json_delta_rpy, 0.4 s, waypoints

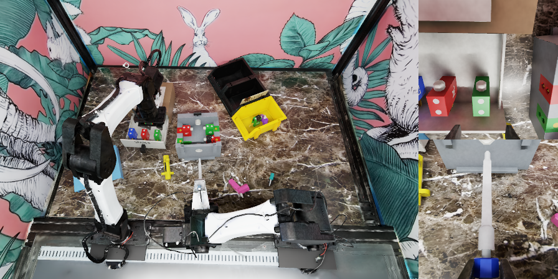R 107 38 72, 76 6 -65, 7 -100 0, 21. L 360 216 105, 1 -1 -100, -5 -100 1, 40. Camera -97 6 875, 47 1 -88, 2 -100 0

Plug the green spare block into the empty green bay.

{"right": {"position": {"x": 0.8, "y": 0.2, "z": -0.5}, "rotation": {"roll": -0.1, "pitch": -0.3, "yaw": -0.2}, "grip": 0.00}, "left": {"position": {"x": -2.8, "y": 1.7, "z": 1.0}, "rotation": {"roll": 0.5, "pitch": 0.7, "yaw": -0.2}, "grip": 0.43}}
